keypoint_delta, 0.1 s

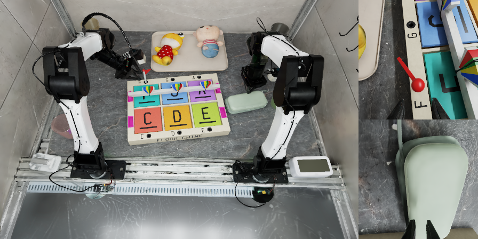R 300 760 532, 3 99 -12, 22 -12 -97, 14. L -174 745 595, 68 74 -1, -1 0 -100, 29. Camera 840, 0 89 45, 100 -1 0

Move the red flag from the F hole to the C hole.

R500500500501499496499501504 L510508499500501496500501505
